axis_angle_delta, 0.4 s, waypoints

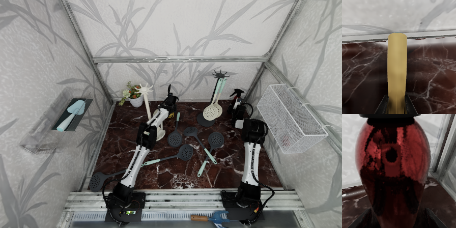R 671 -461 18, 94 -26 -22, -26 -97 0, 65. L 653 70 24, 74 -3 -68, -6 -100 -1, 18. Camera -122 60 869, 64 0 -77, 0 -100 -1

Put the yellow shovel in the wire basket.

right position: -6.8 3.0 6.9; rotation: 0.75 0.23 0.61 7.8; gripper: 6.6
left position: -8.1 -3.2 13.9; rotation: -0.95 -0.05 0.30 19.1; gripper: 0.0
